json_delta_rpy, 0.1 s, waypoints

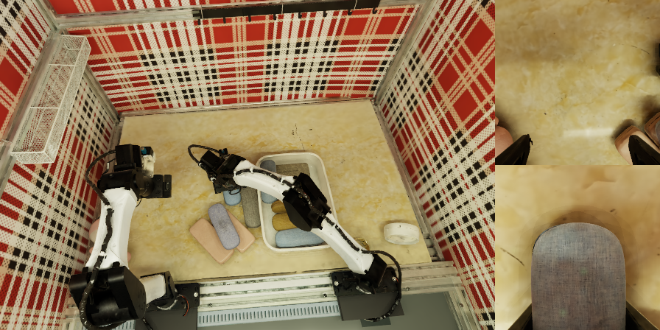R 377 99 16, 35 2 -94, 14 -99 3, 64. L 299 324 176, 40 -3 -91, -5 -100 1, 88. Camera -115 46 977, 51 -2 -86, -7 -100 -2

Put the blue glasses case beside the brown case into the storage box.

{"right": {"position": {"x": -1.3, "y": 1.6, "z": 7.7}, "rotation": {"roll": 0.8, "pitch": -0.5, "yaw": 0.8}, "grip": 0.68}, "left": {"rotation": {"roll": 0.0, "pitch": 0.2, "yaw": 0.2}}}
